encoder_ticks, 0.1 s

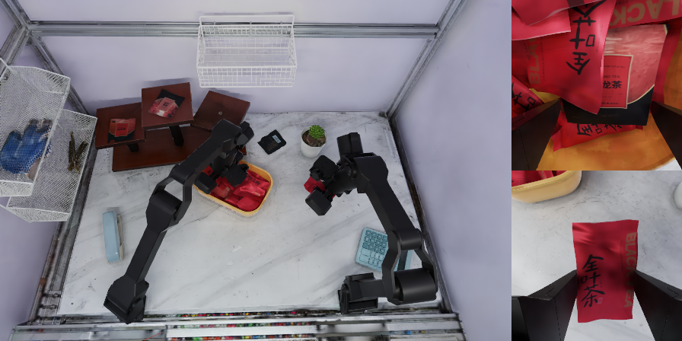R joints 6 83 65 -57 -14 -40, 293 -233 131, 23 28 -93, 74 -67 -1, 46. L joints -34 144 131 -89 -12 91, 382 89 39, -5 28 -96, -80 56 21, 83. Camera -101 -14 967, 48 -3 -87, -3 -100 2
2111,2988,2789,1396,1883,1593,46,1657,3685,3538,1038,1913,3078,83

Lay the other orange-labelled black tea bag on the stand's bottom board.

2111,2988,2789,1396,1883,1593,41,1658,3676,3514,1059,1914,3080,84
